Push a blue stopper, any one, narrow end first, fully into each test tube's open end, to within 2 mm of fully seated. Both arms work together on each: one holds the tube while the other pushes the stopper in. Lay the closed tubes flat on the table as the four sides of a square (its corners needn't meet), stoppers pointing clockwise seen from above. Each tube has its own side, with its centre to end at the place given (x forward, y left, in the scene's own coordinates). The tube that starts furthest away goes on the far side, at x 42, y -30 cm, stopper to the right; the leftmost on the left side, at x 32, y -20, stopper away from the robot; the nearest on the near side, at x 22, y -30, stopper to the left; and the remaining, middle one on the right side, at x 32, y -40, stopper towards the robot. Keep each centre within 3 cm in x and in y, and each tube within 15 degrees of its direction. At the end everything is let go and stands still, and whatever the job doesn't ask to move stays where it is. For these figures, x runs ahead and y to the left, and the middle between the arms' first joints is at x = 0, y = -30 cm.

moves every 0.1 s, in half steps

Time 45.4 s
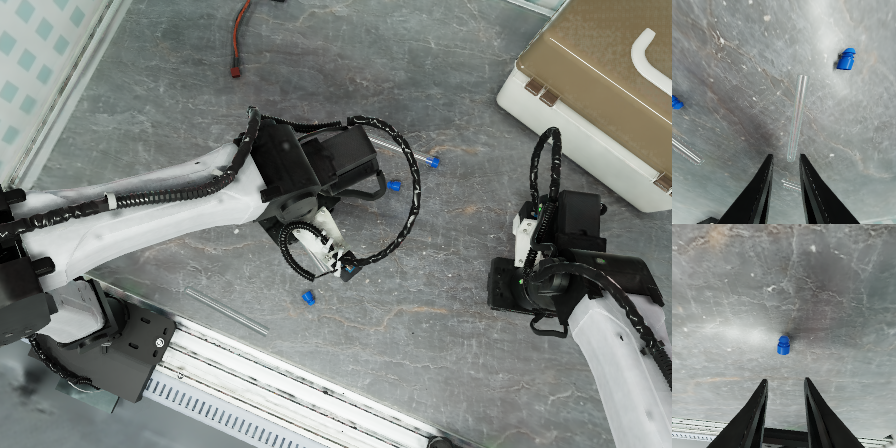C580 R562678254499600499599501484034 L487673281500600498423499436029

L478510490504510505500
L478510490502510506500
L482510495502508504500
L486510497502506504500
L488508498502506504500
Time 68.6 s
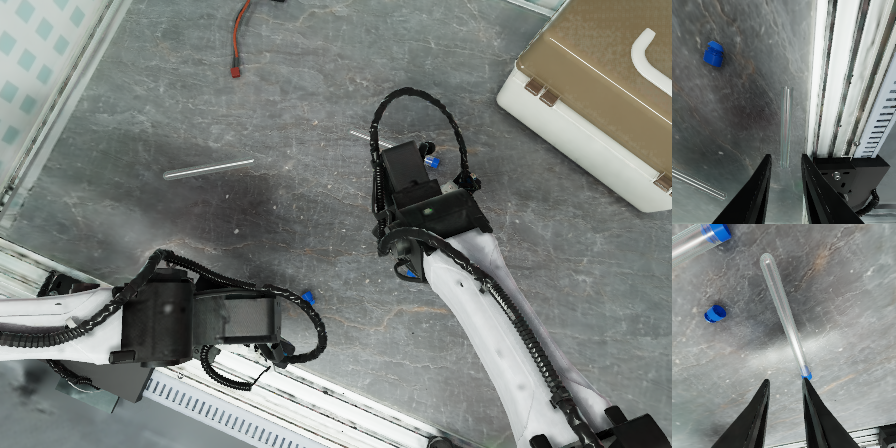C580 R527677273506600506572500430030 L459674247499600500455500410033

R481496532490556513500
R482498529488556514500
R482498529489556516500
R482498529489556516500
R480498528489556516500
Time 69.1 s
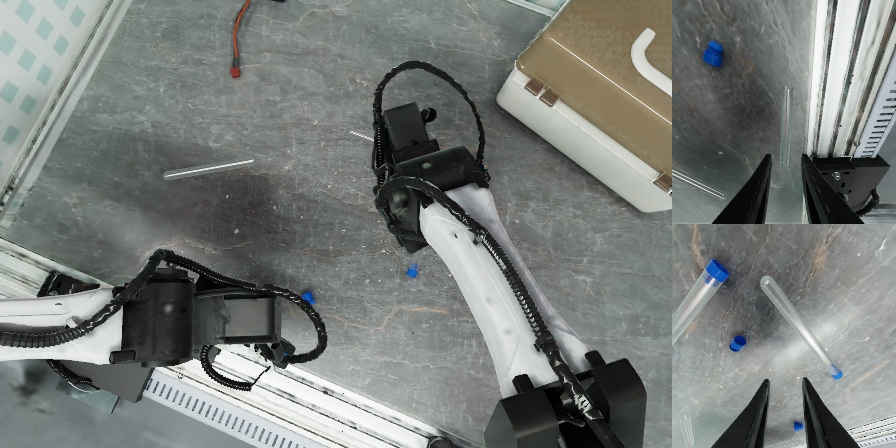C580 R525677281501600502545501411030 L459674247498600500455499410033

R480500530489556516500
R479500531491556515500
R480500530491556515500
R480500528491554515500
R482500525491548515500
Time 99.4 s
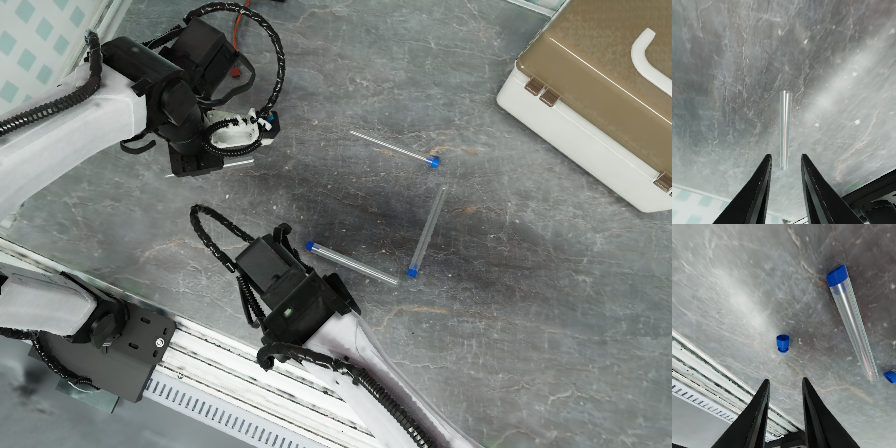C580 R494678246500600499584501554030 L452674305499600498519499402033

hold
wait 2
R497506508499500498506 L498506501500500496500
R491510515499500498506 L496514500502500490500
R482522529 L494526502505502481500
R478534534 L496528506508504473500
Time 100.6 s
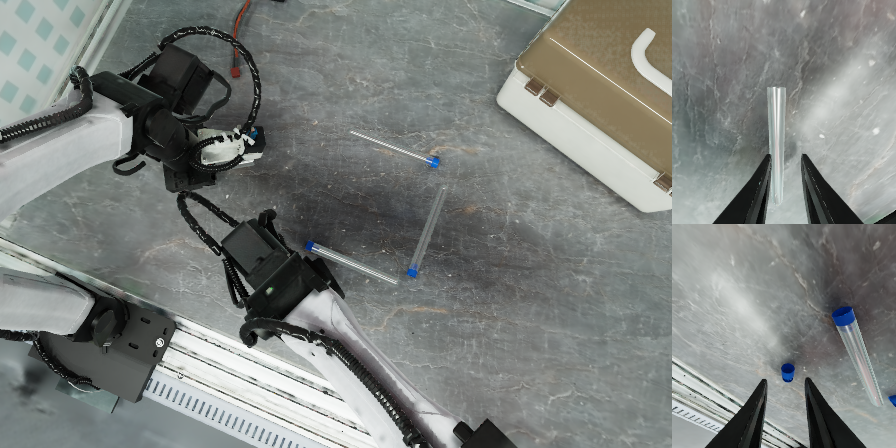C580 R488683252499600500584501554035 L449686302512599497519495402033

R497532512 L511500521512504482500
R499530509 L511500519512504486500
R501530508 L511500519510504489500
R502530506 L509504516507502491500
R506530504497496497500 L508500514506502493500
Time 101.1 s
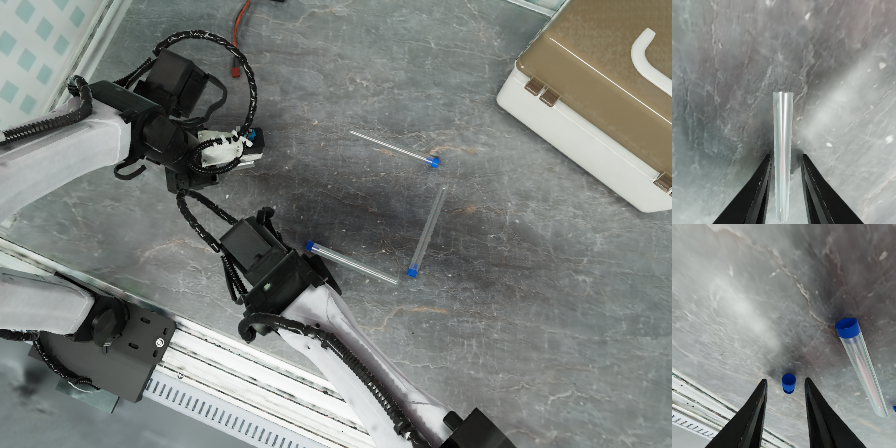C580 R487685253498600500584501554035 L450688303516599500518497402033

R507528501496496495500 L506498513506502493500
R509526501496496495500 L505498511504502494500
R510526498495498493500 L505498511504502494500
R510526498495498493500 L505498511504502494500
R510526498495498493500 L505498511504502494500
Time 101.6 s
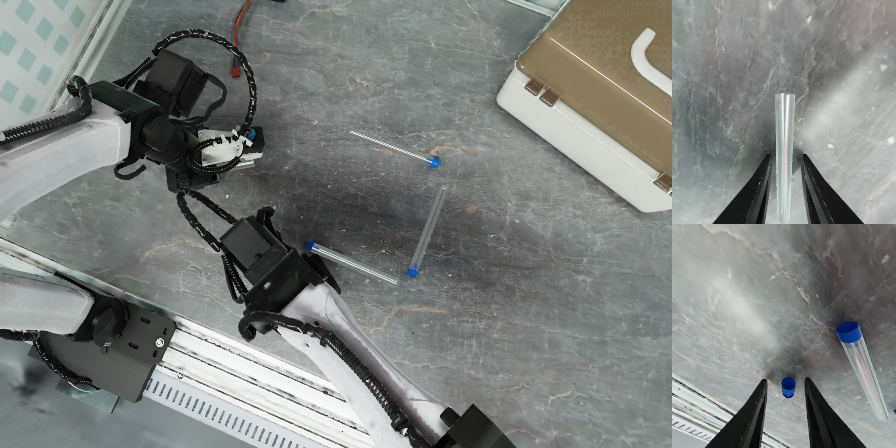C580 R487686254499600500584501554035 L450688304518598501518498402033

R508522499496498495500 L504498509504502494500
R506510499 L502498504
hold
hold
hold
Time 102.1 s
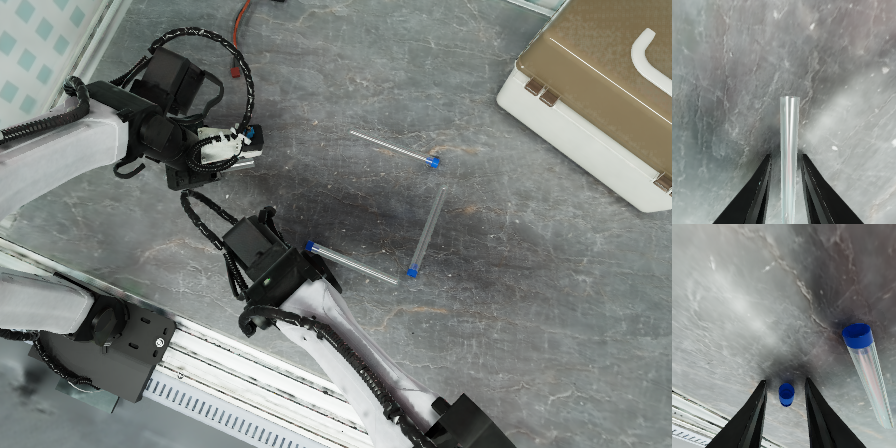C580 R488688254500600499584501555035 L450688305520598502517499401033

hold
R502500499500500500465 L501498497500500500467
R502502499500500500465 L501498497500500500467
R502500499500500500486 L499498498499500503487
R501500497500500500487 L499498498499500503487
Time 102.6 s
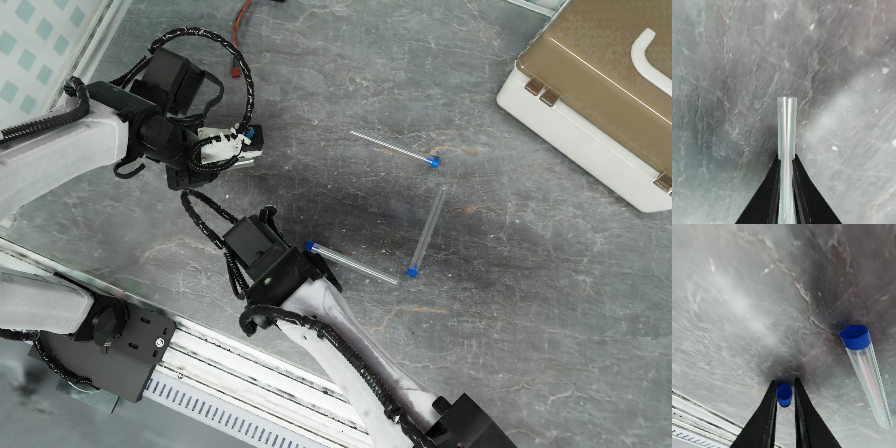C580 R488688254500600499584501555014 L450688305520598502517499401013

R501502497500500500487 L499498498500500500487
R501502497500500500487
R501486497 L499496498
R501470497 L499492498
R502442499498502501490 L499482498
R504412500496504502490 L500474500
R500412504500506504490 L502474504
R503416512498516512490 L506464508
R509430511494526516490 L508456509502498499490
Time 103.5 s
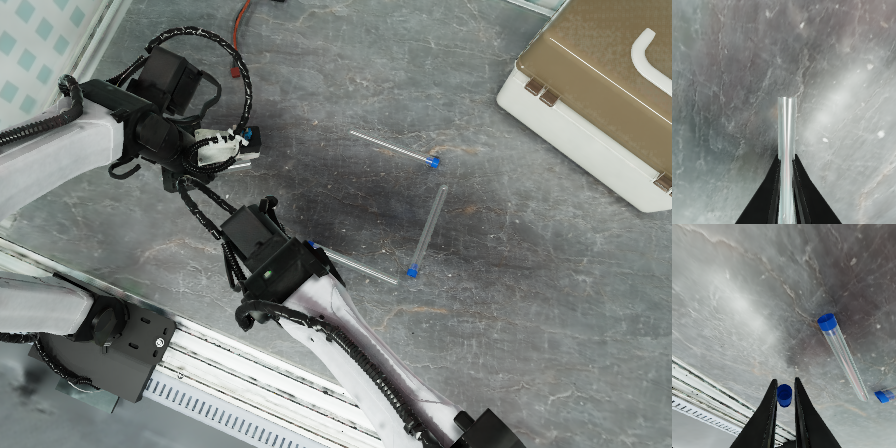C580 R490680255500600498585501552014 L450685303519598500517497402013

R513448516489538520490 L513448505
R511456521488546527490 L515446500499496498490
R505458522489548531490 L520452487493492499490
R503460523491550534490 L524458481488490498490
R501464522494550535490 L531468471485488496490
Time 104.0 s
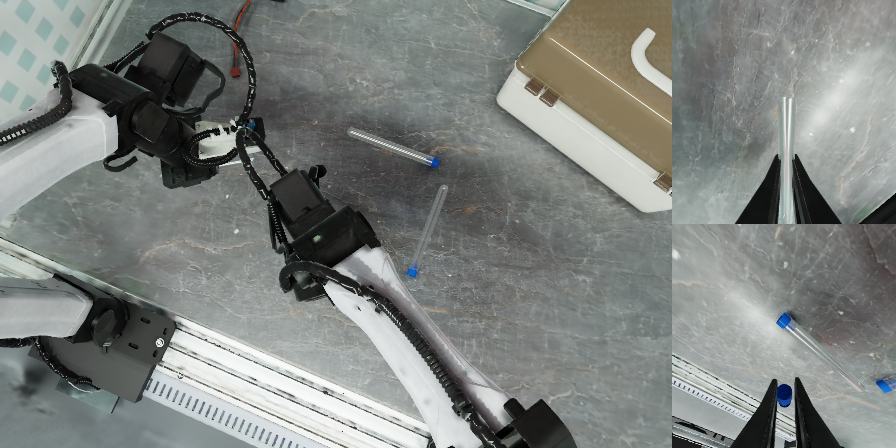C580 R496677260488599492596514526014 L453678302519598498519494402013

R499466522494552537490 L537472464482486495490
R497466528499552538490 L542476460482484493490
R494466531501552539490 L546476460482482493490
R494464535504552540490 L549478462481480491490
R493462540507552541490 L551478463481480491490
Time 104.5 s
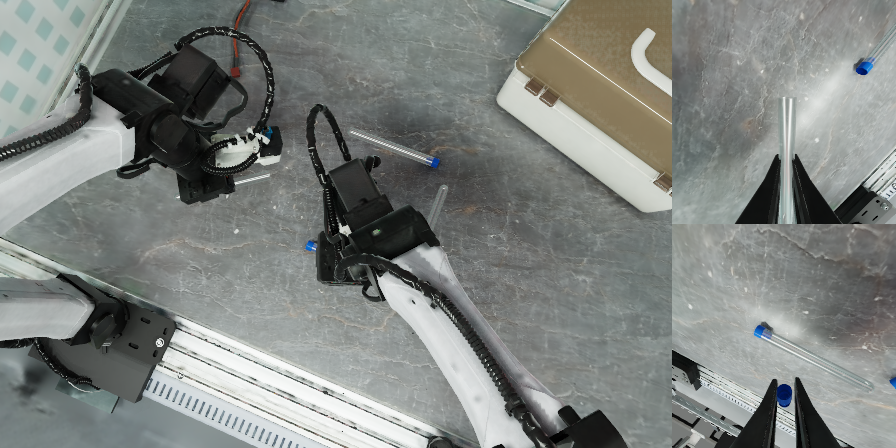C580 R500677264470595496595530494014 L460676293522597488525482405013

R492460543509550540490 L551478463480480489490
R493460544511550541490 L551480463478480490490
R492458547513550540490 L551480463478478490490
R495458550516550541490 L554480464478480490490
R495456554519550540490 L554482464478480490490
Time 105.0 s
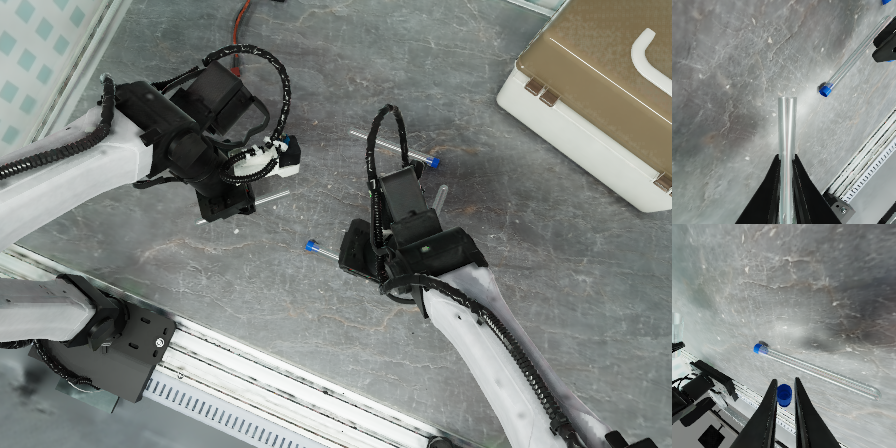C580 R505677268455589510582545466014 L468674285528594478532469410013

R496454556523550538490 L554482464478480490490
R497452558525550537490 L556484463477480488490
R498450562527550538490 L556484463477480488490
R502448565531552537490 L556486463479480487490
R503446566533552536490 L556488463479480487490
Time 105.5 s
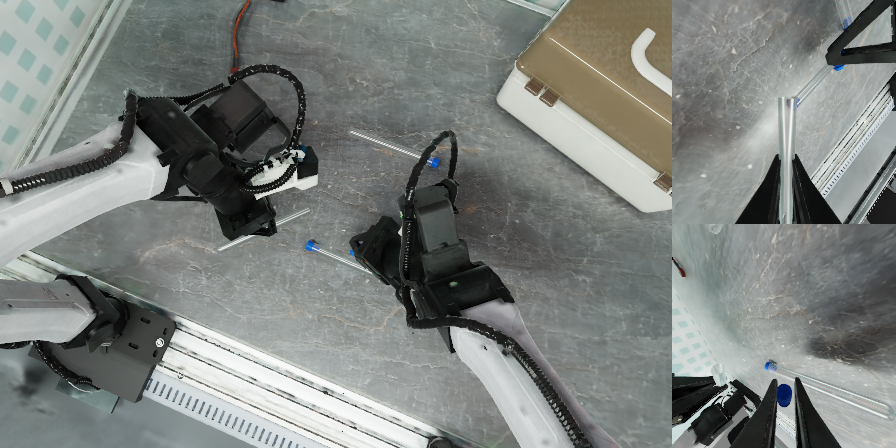C580 R508678272449580532560560447014 L476672276535589469539456419013

R504442570536552532490 L552490464481482486490
R508440575539552529490 L547490467482482488490
R510438574541552528490 L542490475486484488490
R510438570542550526490 L538488482488486488490
R496438556538538523490 L530488489493490488490
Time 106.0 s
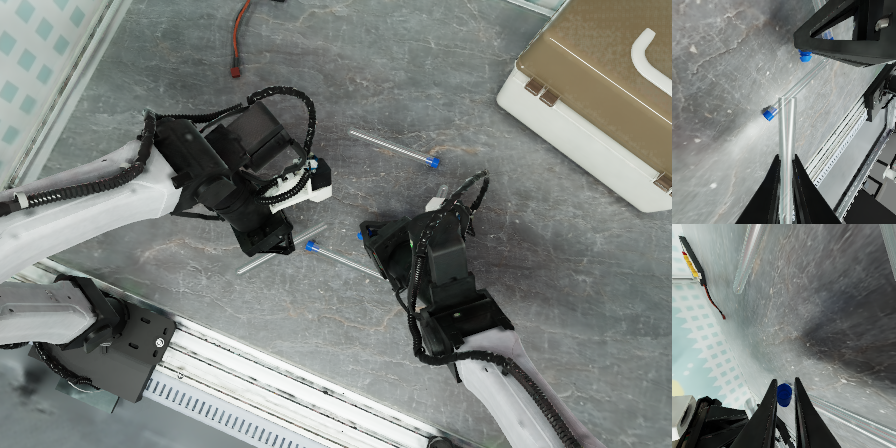C580 R512678279454569556536572441014 L482672270540584463543447427013

R483436547534526518490 L524488496496492491490
R470436537529514516490 L521488498499494492490
R471442530523508514490 L517488499499496492490
R475450522520504511490 L515490500499498494490
R476458515517500508490 L512492502499498494490
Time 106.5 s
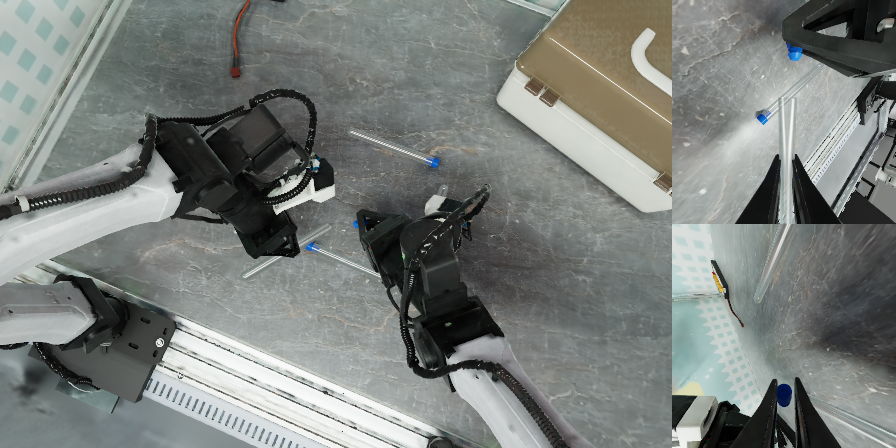C580 R510675282456562565529578445014 L484671269542582463545445429013

R472462510514498507490 L512492502501498493490
R475462508512498508490 L512492502501500493490
R479464511512500508490 L510492502502500495490
R484464513512500508490 L510494502
R484462513512500508490 L507494501
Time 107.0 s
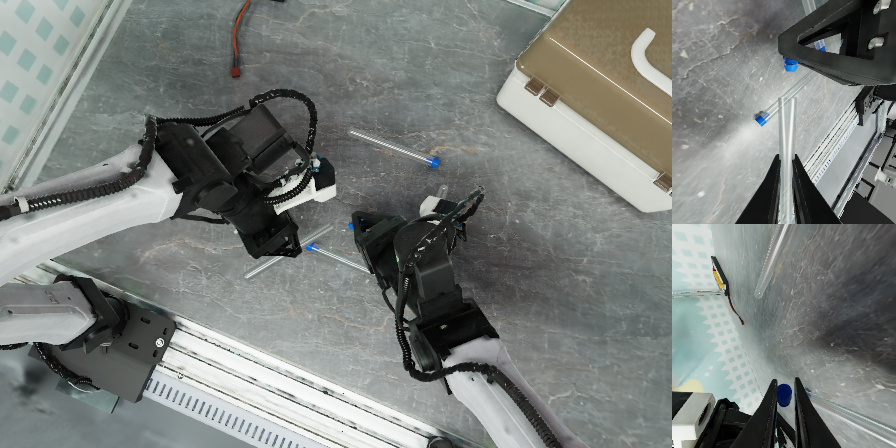C580 R508675281456562565529578445014 L485671269544582463544444429013

R486464513512500508490 L505494502
R486464513512500508490 L503496503
R488466512511500506490
R491472510509500505490
R495480509505500502490
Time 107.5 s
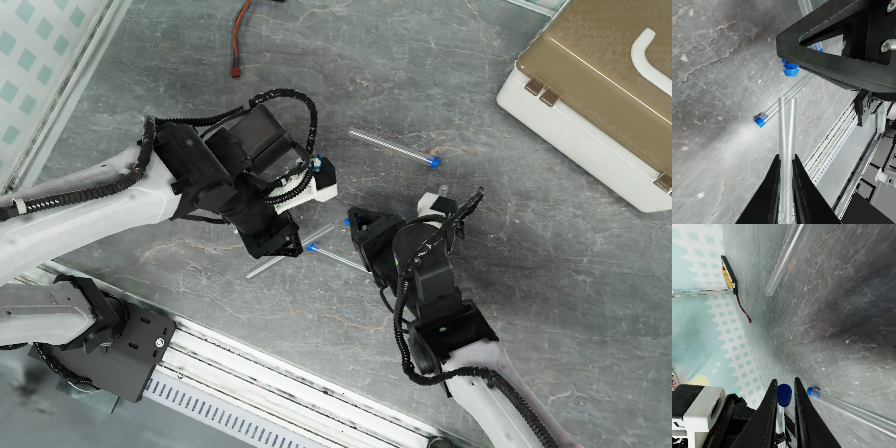C580 R507671282454558567527581448014 L485671269545582463543444429013

R498490505
R498494505
R498494505
R498494505
hold
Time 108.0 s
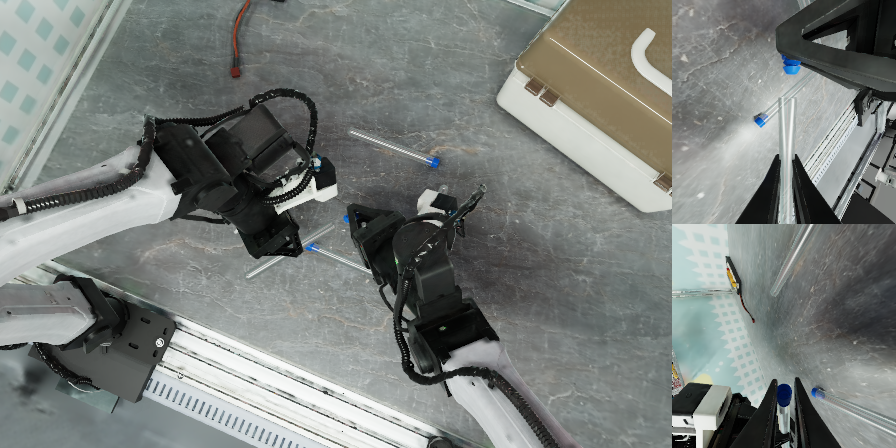C580 R506670283454557568526582450014 L485671269545582463543444429013

hold
R501504497
R501504497
R501504497
R501504497
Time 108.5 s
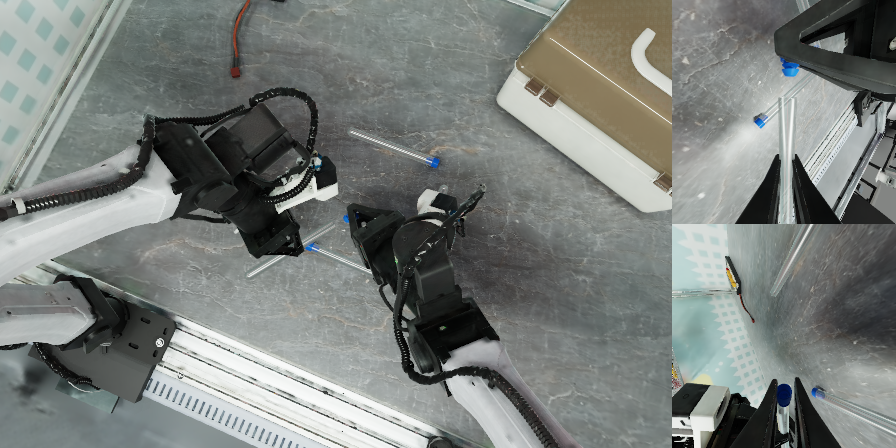C580 R506670283454557568527582449014 L486670269545582463543444429013

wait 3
R496502500
R489502500500498500490
R490500502
R494500502
R499504503
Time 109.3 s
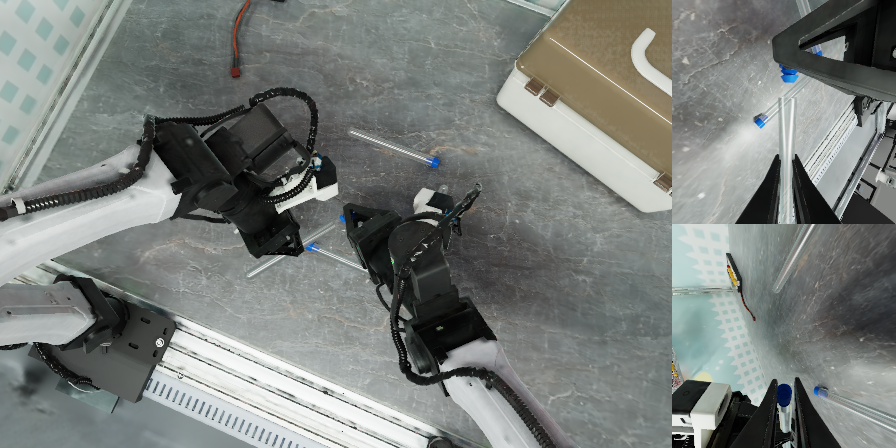C580 R505669283453557568527582450014 L486670269545582463543444429013

R500508500
R500506500
R500508500
R500508500
R500506500
R500506500
R500506500
R500506500
R500506500
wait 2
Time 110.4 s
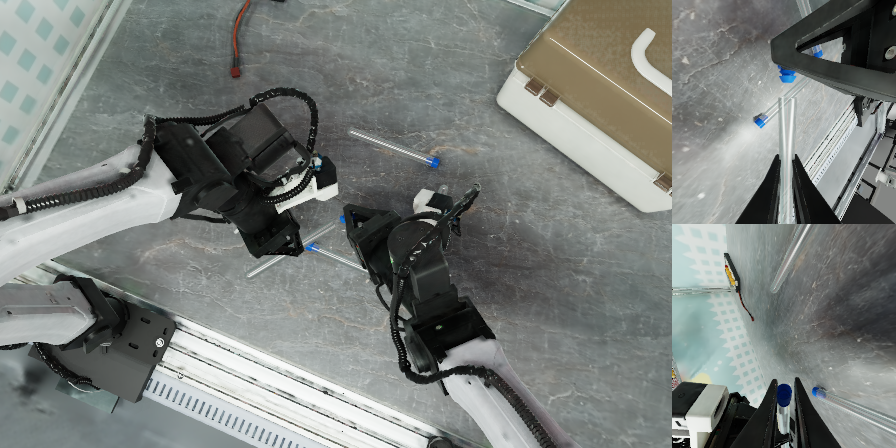C580 R505670283453557567527582449014 L486670269545582463543444429013

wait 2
R492498497502498499490
R484498494502494499490
R478498490502492499490
R477498488501492502490
R481498491501494502490
R483498492500494500490
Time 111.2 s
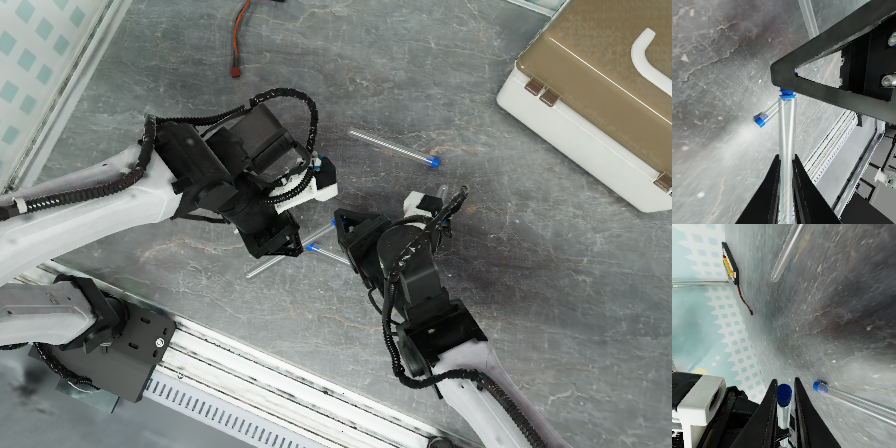C580 R501670281451557566529582450014 L485671269544582463544444429013

R486498493
R489498494
R483498490499492503490 L509494507504500494490
R476498484498488505490 L519490514506500489490
R462498473497482508490 L533482527514500481490
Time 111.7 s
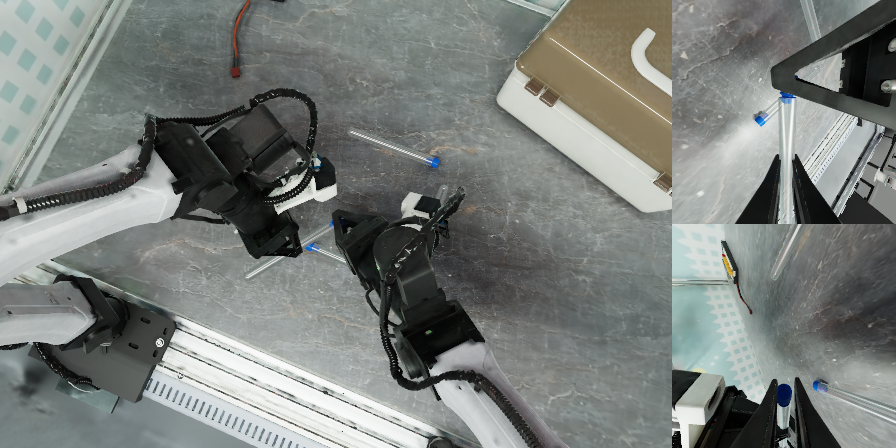C580 R501670281451558566530582450014 L485671269544582463544444430013

R452500464494476511490 L546474537519500474490
R445500458492472512490 L557468545522500471490
R445500458492472512490 L558468544521500469490
R440500452491468515490 L565464550526500465490
R437500449491466515490 L569458555527500462490
R435500445489464516490 L572456556529500461490
R432500442489462516490 L576452561530500459490
R428500440487460516490 L580450564532500458490
R425500437488458518490 L583446566535500454490
R421500432486456519490 L587444571536500452490
R420500430486456519490 L590442572538500451490
R420500430486456519490 L590442572538500451490
R420500430486456519490 L590442572538500451490
R420500430486456519490 L590442572538500451490
R420500430486456519490 L590442572538500451490
R420500430486456519490 L590442572538500451490
R420500430486456519490 L590442572538500451490
R420500430486456519490 L590442572538500451490
R420500430486456519490 L590442572538500451490
R440500447491466515490 L569454553528500464490
R459500465493476509490 L548468536519500474490
R462500466493478509490 L545470533518500477490
R479500483498488505490 L524484516510500487490
R499500498501498502490 L504498498501502497490
R502500499502498499490 L499500498499500498490
R500498500502498499522
R499500498501498502522
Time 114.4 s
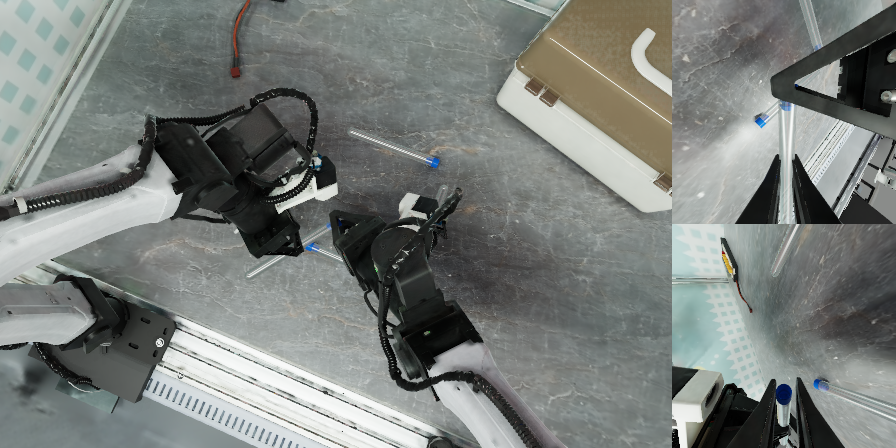C580 R500670281451557565530582451025 L485671269544582463544444430013

R499500498501496502517
hold
hold
hold
R504492489 L498500496
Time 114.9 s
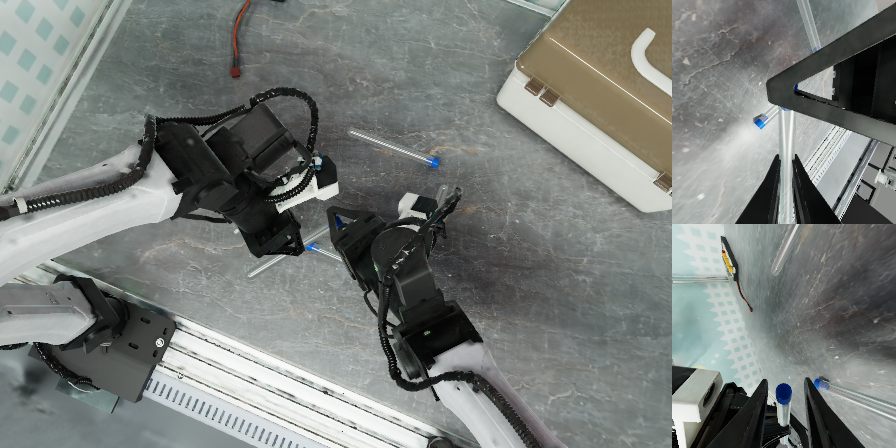C580 R500670281450557565529582451034 L486670269545581463544444429013

R512486482 L498500496
R532474464498498496500 L499502503503498503490
R555462450495500493500 L499504513506494504490
R550468459495500493500 L499502513506494504490
R560488461484500487500 L503506532512486508490
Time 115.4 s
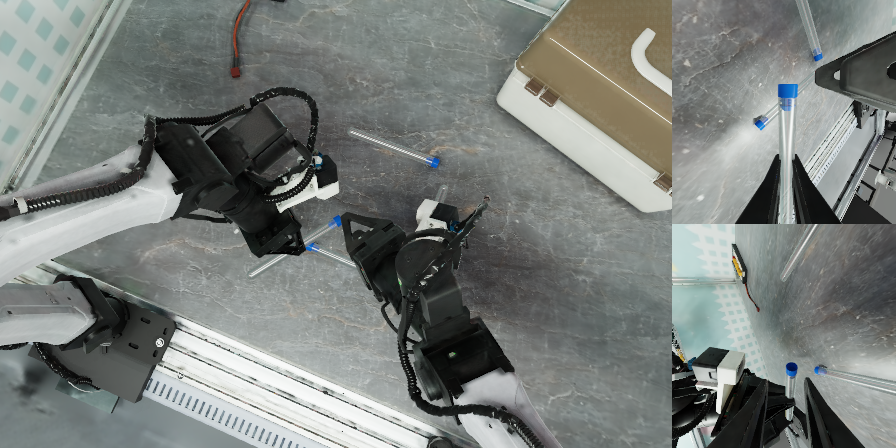C580 R505663277450556566529583452034 L486671270545582464544444430013

R571514456472498480500 L505510548517480514490
R569518457470498480500 L504510550519478514490
R573504462472498480500 L509510561522474516490
R575502461469496479500 L512512573523470518490
R567504464472496480500 L513510571522472516490
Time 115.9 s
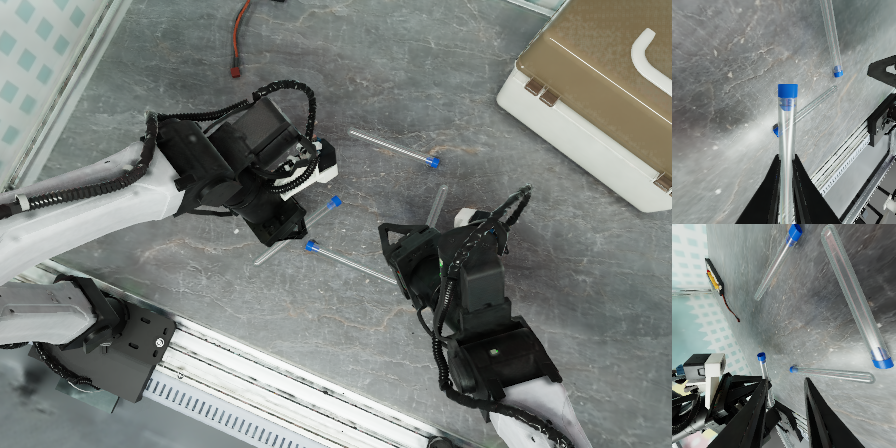C580 R520665273459571557536570438034 L487672277543587477556454431013

R574508459466496478500 L513512575524470520490
R576510454464494476500 L509512577525468522490
R571508456467496479500 L509510572522470521490
R573512453464494478500 L509512572523470523490
R577520447459494476500 L508512575524468525490
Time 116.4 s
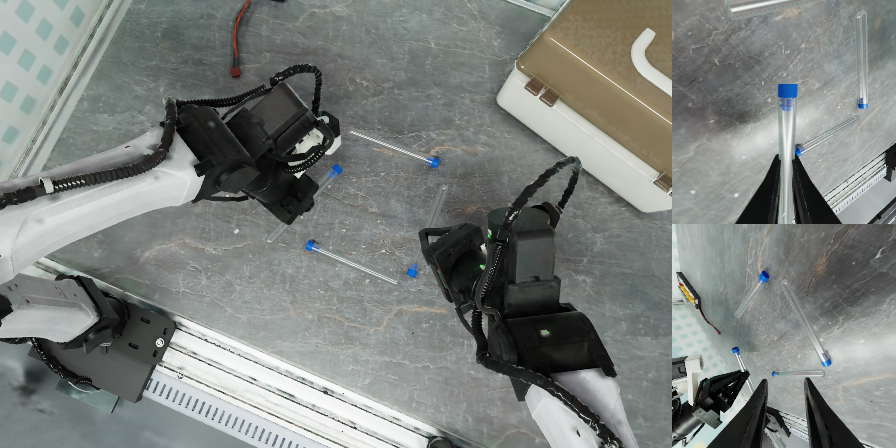C580 R534664270469584545543555428034 L489674287536593492571468437013

R571518452463496479500 L505512567520472522490
R574516450462496477500 L502516565519468524490
R579516446459494476500 L499520564521466528490
R573514451464496476500 L498518555518470527490
R578514449461496475500 L493528544518470527490
